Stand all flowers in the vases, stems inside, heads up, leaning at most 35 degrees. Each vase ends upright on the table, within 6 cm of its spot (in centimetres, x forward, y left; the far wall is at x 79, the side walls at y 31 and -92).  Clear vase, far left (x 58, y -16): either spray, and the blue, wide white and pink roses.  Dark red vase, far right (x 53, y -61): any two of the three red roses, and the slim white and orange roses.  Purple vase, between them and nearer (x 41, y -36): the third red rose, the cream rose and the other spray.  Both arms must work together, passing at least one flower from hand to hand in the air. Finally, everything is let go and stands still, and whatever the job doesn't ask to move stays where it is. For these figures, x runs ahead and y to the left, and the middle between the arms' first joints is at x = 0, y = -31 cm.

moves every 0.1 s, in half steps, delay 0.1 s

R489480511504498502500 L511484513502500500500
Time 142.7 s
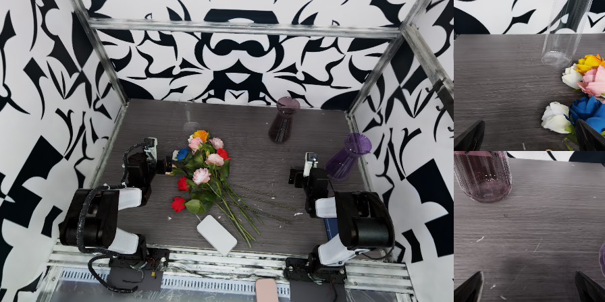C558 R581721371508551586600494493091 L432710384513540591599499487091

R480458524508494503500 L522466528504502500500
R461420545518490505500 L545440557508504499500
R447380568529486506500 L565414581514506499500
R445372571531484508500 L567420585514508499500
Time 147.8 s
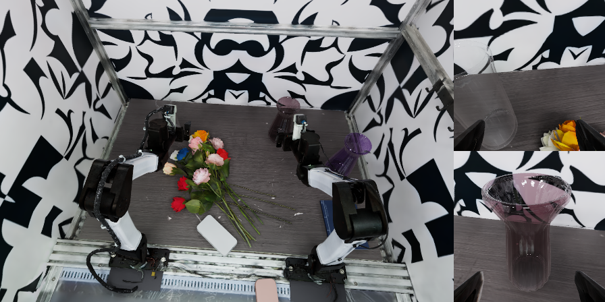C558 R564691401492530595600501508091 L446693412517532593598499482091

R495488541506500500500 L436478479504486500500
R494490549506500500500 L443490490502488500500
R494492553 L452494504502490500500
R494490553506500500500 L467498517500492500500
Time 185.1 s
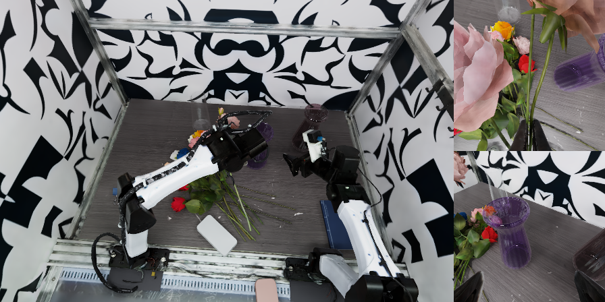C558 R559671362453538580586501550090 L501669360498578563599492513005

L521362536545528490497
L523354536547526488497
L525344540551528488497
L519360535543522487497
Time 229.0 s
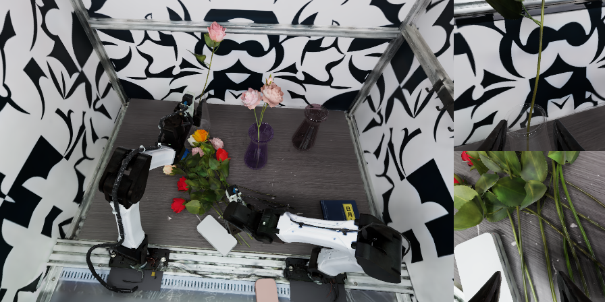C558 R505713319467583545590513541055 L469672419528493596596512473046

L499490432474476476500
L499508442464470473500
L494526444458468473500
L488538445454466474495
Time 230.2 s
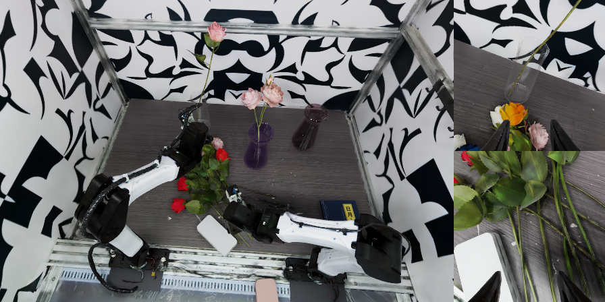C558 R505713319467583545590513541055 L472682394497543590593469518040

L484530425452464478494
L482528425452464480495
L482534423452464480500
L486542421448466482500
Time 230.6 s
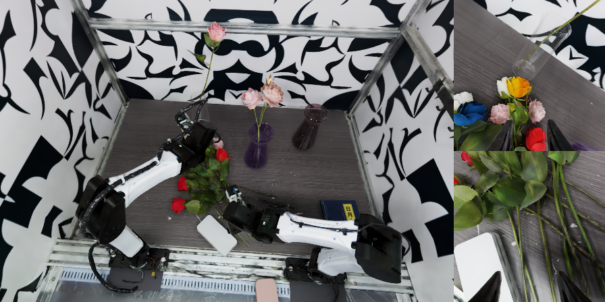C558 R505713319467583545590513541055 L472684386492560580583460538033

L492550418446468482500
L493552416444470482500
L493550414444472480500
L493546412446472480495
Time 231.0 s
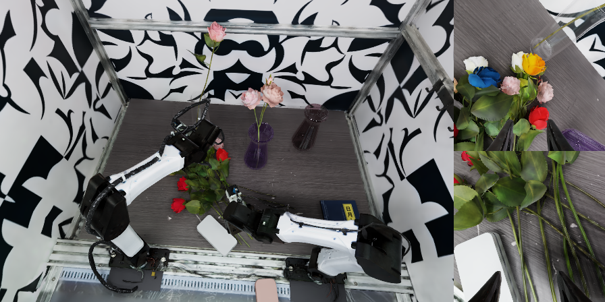C558 R505713319467583545590513541055 L473690378491577563571460558033

L493542412446472480495
L493540412446472480495
L493538414444472480500
L493540414444472482500
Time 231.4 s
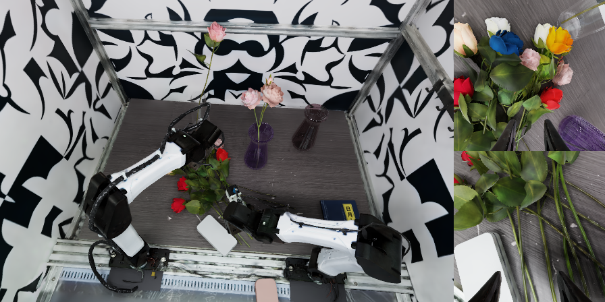C558 R505713319467583545590513541055 L474695368496589545557465574026

L491540416445472484500
L486544427449476492500
L483546437456482500500
L480544445462486505500
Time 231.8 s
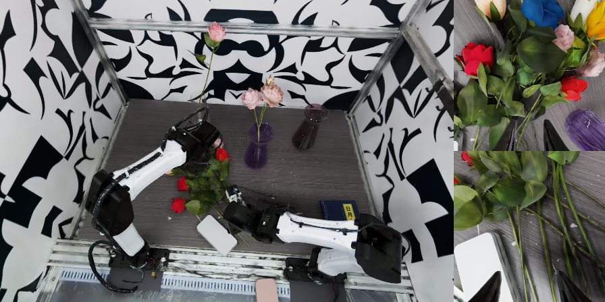C558 R505713319467583545590513541055 L475701361501596526545476586026

L478538452469490509500
L474534456473494510500
L471534458475496514500
L469536460475498516500
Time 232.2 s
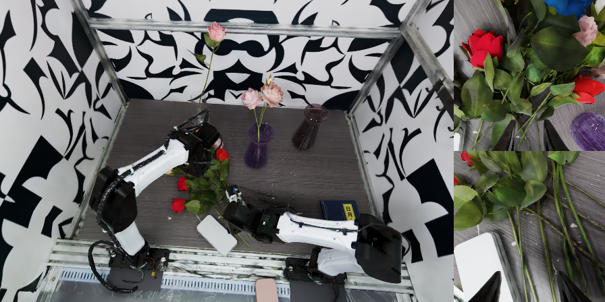C558 R505713319467583545590513541055 L475704359502598520541481589026

L469534462475498516500
L469534462475498518500
L469532462477498518500
L469526462479500516500
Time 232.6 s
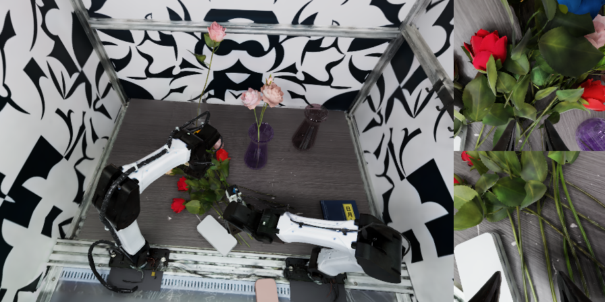C558 R505713319467583545590513541055 L475708359500599516541486590026

L471518462481500516500
L471514464481500514500
L471512466483500513500
L471512466483500513500
L473512466483500513500
L473512464483500513500
L473512466483500513500
L471512466483500513500
L471512466483500513500
L471512466483500513500
L473512464483500513500
L473512464483500513500
L475512468485500513500
L476512470485500513500
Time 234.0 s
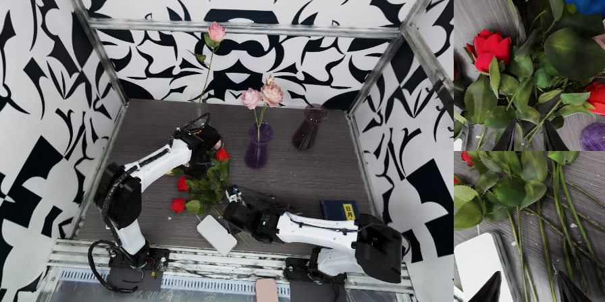C558 R505713319467583545590513541055 L475709358500599515541487590026

L478512470485500513500
L478510470485500511500
L478508472487500511500
L478508472487500511500
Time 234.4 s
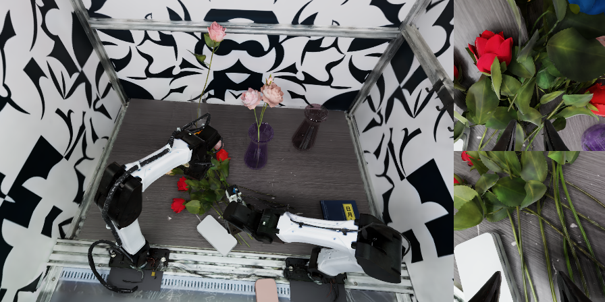C558 R505713319467583545590513541055 L474709358499599514541488591026

L478508472487500511500
L478508472487500511500
L478508472487500511500
L478508472487500511500
L480506476489500511500
L484506481491500509500
L489504487494500506500
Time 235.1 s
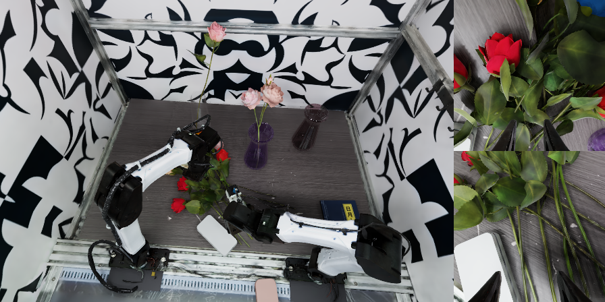C558 R505713319467583545590513541055 L472710355496599510541493591026

L493502493
L494500494
L496500494
L496500494
R503508508498504498487 L491512491494500504500
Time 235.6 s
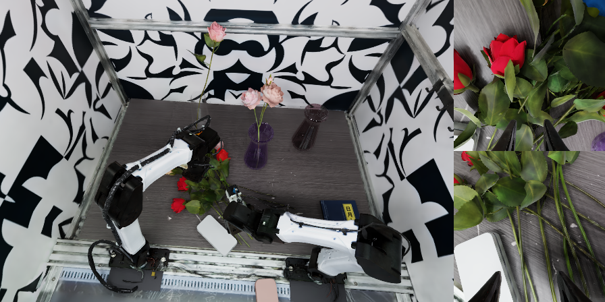C558 R505713319467583545590513541055 L472710355495599509541494591026

R507516517498506494487 L487524489491500507500
R510526525495508490482 L483542485485500511500
R509528531495510490489 L483554483483498513500
R504528528495508490491 L483556485481498514500
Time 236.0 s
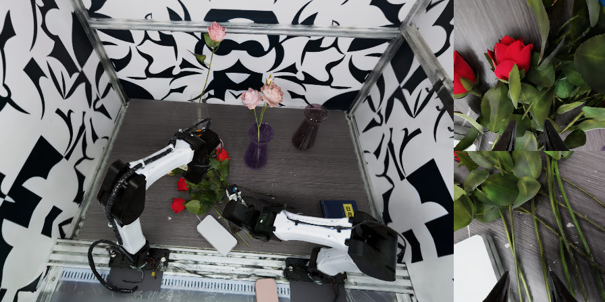C558 R506716322473585544592510538032 L470715354491600503540501591026

R500528522495506490500 L485554487483498513500
R495526516495504492500 L487546493485498511500
R495524516495504492500 L487544493485498511500
R495524516495504492500 L489534493489498509500
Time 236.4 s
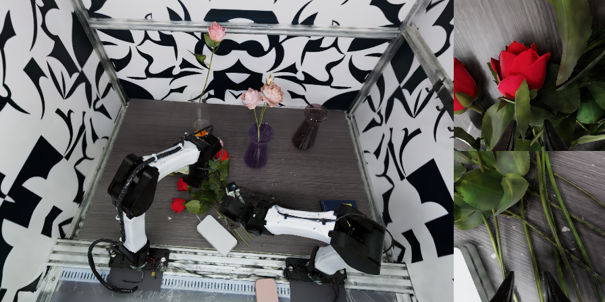C558 R506722325480588542594505534029 L468725352483598493539513591026

R493526517495504492500 L492526495491500507500
R495518510498502494500 L496512498
R497516508498502494500 L498504498
R499514508
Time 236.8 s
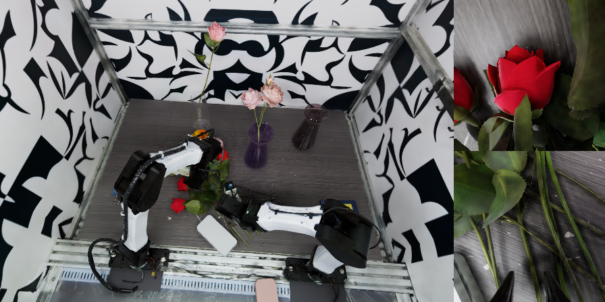C558 R505725326483590541594503533029 L467727351481598491539516591026

R497516510498502496500 L502498498
R501516510
R499514510498502496500
R499514510498502496500
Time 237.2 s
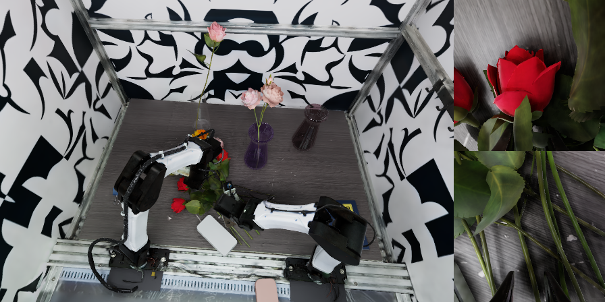C558 R505727327485590540595501532029 L467727351481598491539516591026

R499510508
R498508504
R498504500
hold
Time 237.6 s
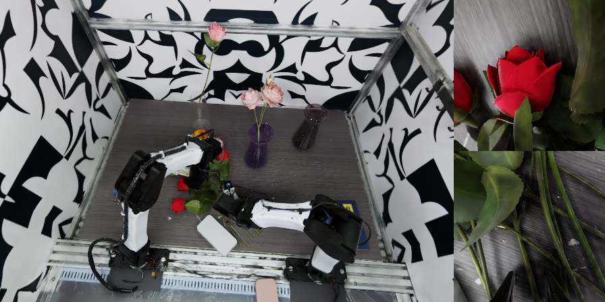C558 R505728328486591540595501532029 L467728351481598490539517591026

hold
hold
hold
hold
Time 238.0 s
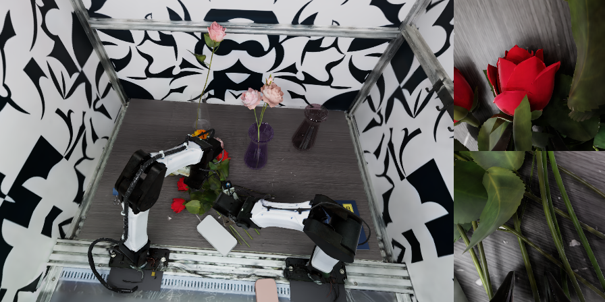C558 R505729328486591540595500532029 L468727351481598490539517591026

hold
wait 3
L500498502
hold
hold
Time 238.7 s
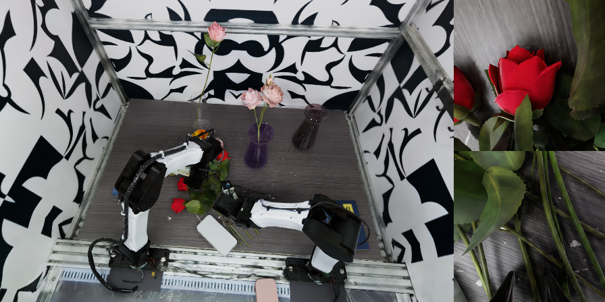C558 R504729328486591540595500532029 L468727351481598490539517591026

L500500500500500500475
L500500500500500500475
L500500500500500500490
hold
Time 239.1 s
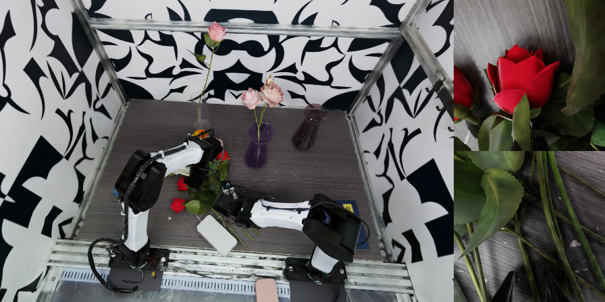C558 R505729328486591540595500532029 L468727351481598490539517591004

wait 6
L484498503
L466494505
L439490511500502502498
L415486513
L426486508
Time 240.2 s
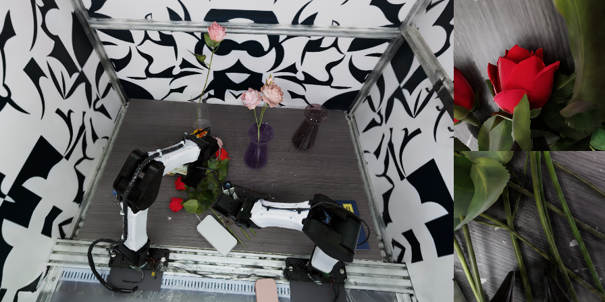C558 R505729328486591540595500532029 L462727353482598488537518591004

L425486512504508502498
L421486514506510502498
L431486514506510502498
L419484518508510503498
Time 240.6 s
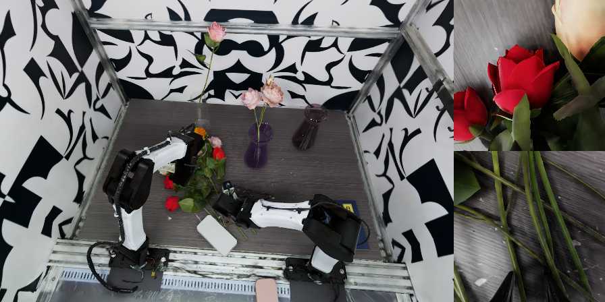C558 R505729328486591540595500532029 L451726354482597486536519591004

L417486521508512503498
L429488516508512503498
L421486520508510503498
L420486524508512503498
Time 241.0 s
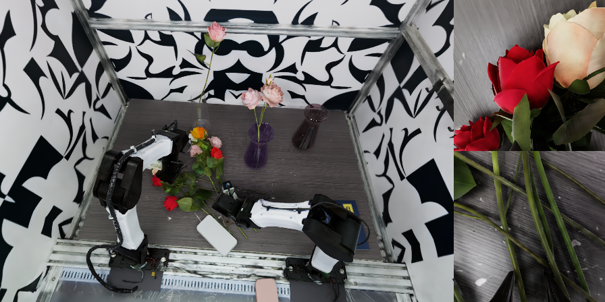C558 R505729328486591540595500532029 L440725356481597487537520591004

L433486521508512501498
L426486526508512503498
L424484532510514503498
L436484531510514503498
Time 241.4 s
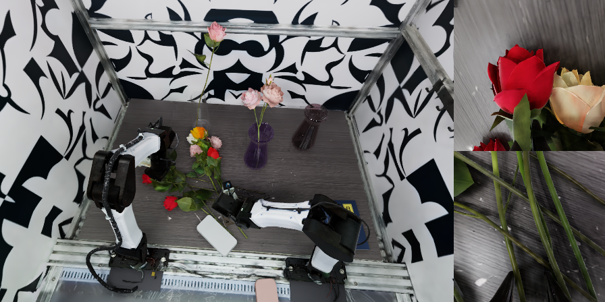C558 R505729328486591540595500532029 L429725359482597487539520590003

L429482540512514503498
L426480550514516505498
L438480551514514503498
L430482554512514505498
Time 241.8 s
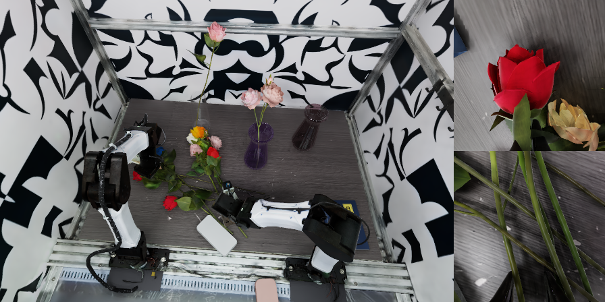C558 R505729328486591540595500532029 L418723363482598489541517590003

L428488552510516505498
L437492545508514505498
L432488548508514505498
L428484554510516505498
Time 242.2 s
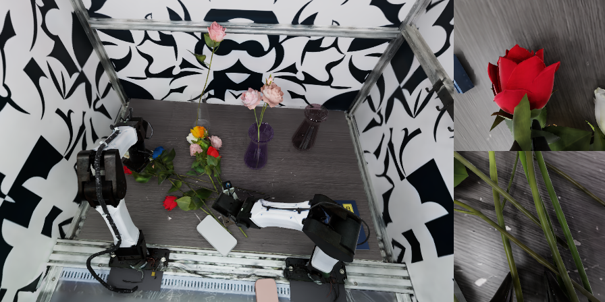C558 R505729328486591540595500532029 L409722368481598492544516588003

L440484549510514505498
L440476555511516509498
L445470563513518511498
L454472558513518511498
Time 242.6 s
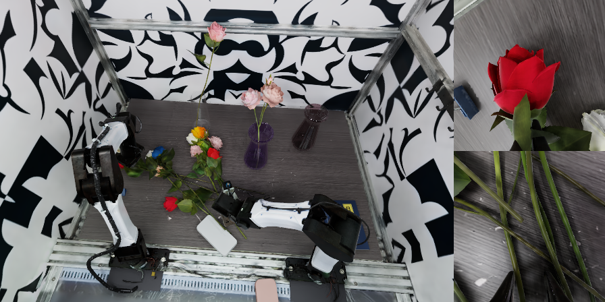C558 R505729328486591540595500532029 L401719375481598496549513586003

L455464560513518511498
L453458562513518513498
L459460559513516513498
L461452561515516515498
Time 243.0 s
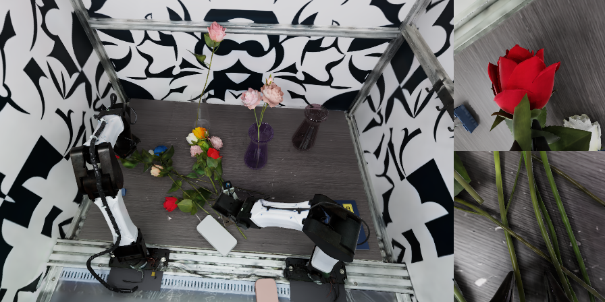C558 R505729328486591540595500532029 L396714384478598503555510583003

L463446561515516515498
L466452557515514515498
L469444559517514515498
L472438556515514517498
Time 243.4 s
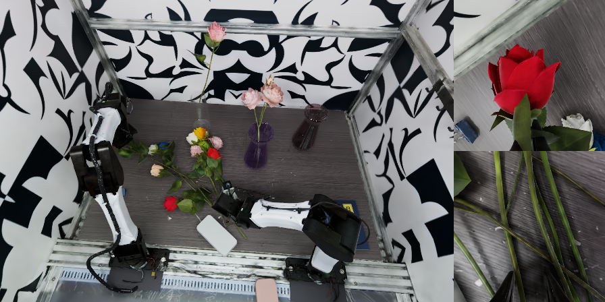C558 R505729328486591540595500532029 L393708391475596509560508580003

L474444552513512515498
L474436556515512517498
L478432554515514517498
L480442548515512517498
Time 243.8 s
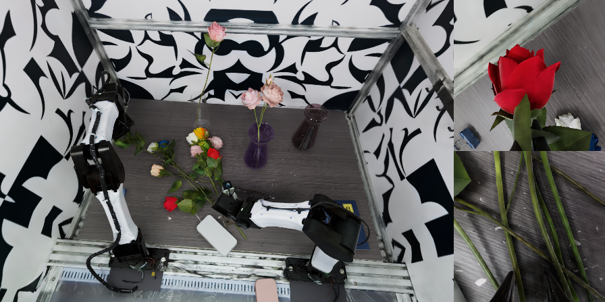C558 R505729328486591540595500532029 L391699399472595516564506576003

L489430541519516517498
L501422536521518516498
L503424534523518514498
L516408527529520514498
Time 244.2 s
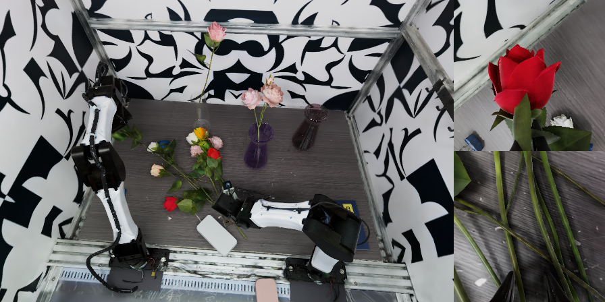C558 R505729328486591540595500532029 L391693402471593522569505572003

L529396516533524513498
L537376511541526515498
R504486494 L545364508545528512498
R505472488 L545366512547528512498
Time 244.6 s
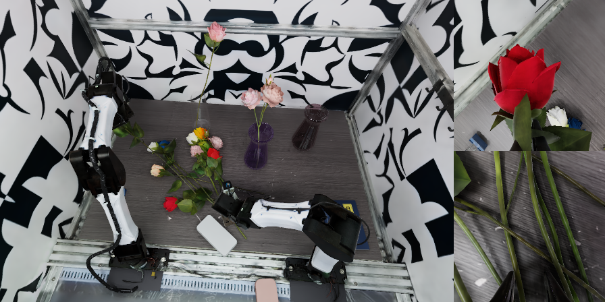C558 R505729328487591540595500532029 L396683401471590532576502565003

R509460481 L545376512547528510498
R505456486 L533408515539522509498
R502424478 L545392512543528509498
R506398469504498506500 L557370512549534508498
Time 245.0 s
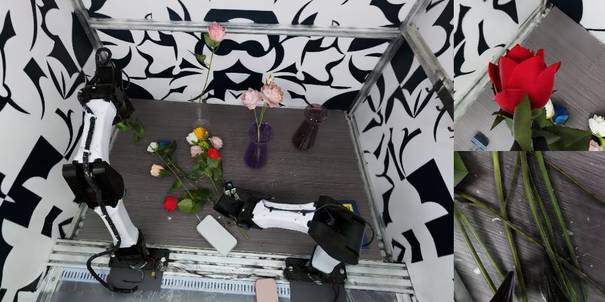C558 R507725326488592538595499531029 L403672399473585545583497556003

R504380476513494509500 L573344504557540510498
R507408485513496507500 L557362508551530508498
R512420497517494507500 L557358506553532508498
R507428513525490510500 L559360505553534508498
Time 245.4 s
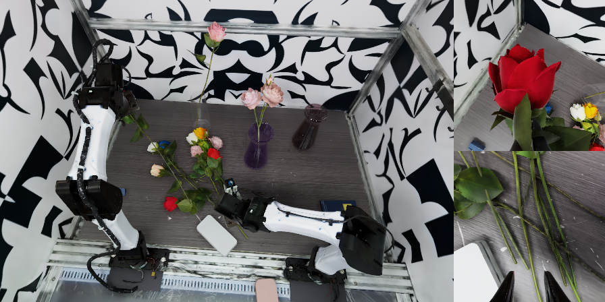C558 R506711323482589543594503533029 L412656396480577561591491541003

R496414526535486517500 L573346504557540508498
R494430525531488516506 L559362505551530506498
R489434533533486517506 L560346501557532506498
R487436539538484519500 L562332501561534505498
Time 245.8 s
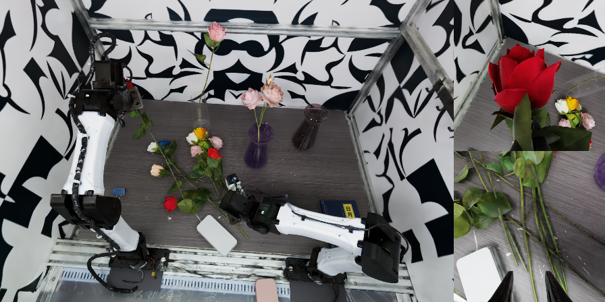C558 R506701326474581552592505539034 L421646394490569571596488525003

R489446533531486518500 L550352502555528506498
R485428539538486523500 L558332497561530505498
R482440529530488520500 L538360499552522504498
R483432535536486521500 L554344494556528504498
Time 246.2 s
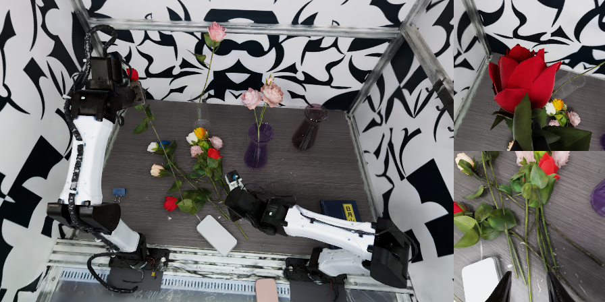C558 R505695329465572560589505546034 L429634393499560580599487510003

R479418542540484527506 L563328487562532503498
R483428533534486523506 L553344490558528503498
R477416536538484527500 L559334483560530503498
R471408534543480531500 L562350475562532503498
